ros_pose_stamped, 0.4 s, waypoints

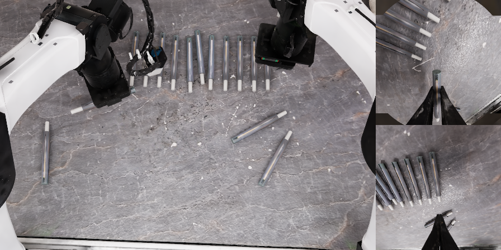R 395 -168 88, 4 1 -100, -19 -98 -2, 0. L 340 149 73, -1 -7 -100, -93 -38 3, 13. Camera 6 13 838, 33 -1 -94, -2 -100 0
right_pose: {position: {x: 0.3946, y: -0.1676, z: 0.0877}, orientation: {x: -0.995, y: 0.097, z: -0.018, w: 0.006}}
right_gripper: {position: 0.0000}
left_pose: {position: {x: 0.3404, y: 0.1495, z: 0.0728}, orientation: {x: 0.830, y: -0.557, z: 0.017, w: 0.030}}
left_gripper: {position: 0.0130}

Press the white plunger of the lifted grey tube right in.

right_pose: {position: {x: 0.3395, y: -0.0924, z: 0.0926}, orientation: {x: -0.951, y: 0.239, z: -0.181, w: 0.082}}
left_pose: {position: {x: 0.3447, y: 0.1256, z: 0.0847}, orientation: {x: 0.991, y: -0.136, z: 0.008, w: 0.003}}
left_gripper: {position: 0.0000}
